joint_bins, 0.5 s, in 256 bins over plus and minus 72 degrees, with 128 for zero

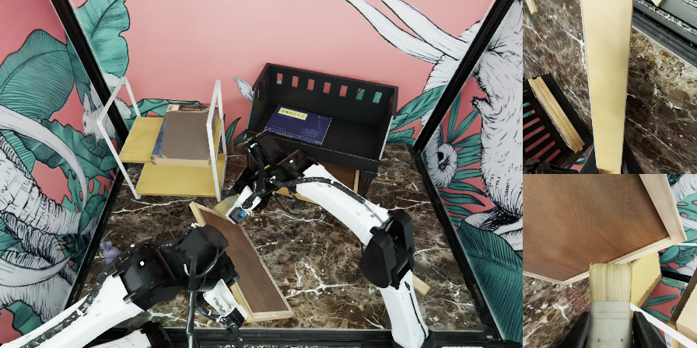R joints 43 125 123 -53 -25 -105, 349 125 196, 8 66 -75, 37 68 64, 37. L joints -52 52 55 -61 5 97, 131 115 197, 26 -49 -83, -42 72 -55, 14. Camera -120 52 880, 63 0 -77, 1 -100 0

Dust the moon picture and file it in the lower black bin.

132 120 112 137 134 134 0 126 128 127 130 130 129 0
